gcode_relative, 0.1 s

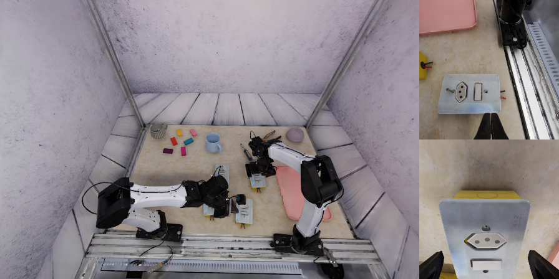R 298 -151 63, 0 -1 -100, 17 -99 1, 88. L 82 -26 129, -5 -76 -65, -100 6 0, 0. Camera -186 57 890, 65 6 -76, 9 -100 0

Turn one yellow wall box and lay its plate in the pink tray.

T1 G91 G1 X0.2 Y0.3 Z0.3 A0.0 B0.0 C0.0 S89.4
